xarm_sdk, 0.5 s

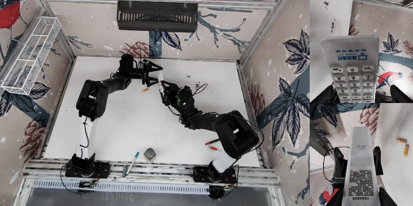R 393 -40 183, 80 57 -16, -25 8 -96, 49. L 478 -20 171, 6 -99 -11, 20 -10 98, 84. Camera -134 -8 945, 49 0 -87, 4 -100 2
right.set_servo_cartesian([393.1, -39.6, 183.3, -99.4, 12.1, -56.6])
right.set_gripper_position(456)
left.set_servo_cartesian([477.6, -20.1, 171.2, 96.5, 10.9, 5.0])
left.set_gripper_position(783)

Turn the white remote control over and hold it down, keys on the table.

right.set_servo_cartesian([355.2, -26.4, 144.3, -105.3, -17.7, -48.1])
right.set_gripper_position(238)
left.set_servo_cartesian([475.2, 61.9, 208.1, 96.8, 11.4, 5.3])
left.set_gripper_position(801)
